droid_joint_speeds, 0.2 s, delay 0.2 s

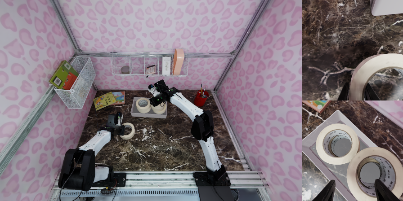R joints 34 131 126 -49 -4 -5, 483 28 151, 44 37 -82, 64 -77 0, 60. L joints -6 75 35 -18 0 2, 306 271 55, 52 -6 -85, -13 -99 -1, 24. Camera -115 58 880, 64 -1 -77, -1 -100 0

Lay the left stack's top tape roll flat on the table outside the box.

[0.00, 0.10, -0.10, 0.17, -0.02, 0.00, 0.41, 0.00, -0.01, 0.00, 0.01, 0.00, 0.00, 1.00]
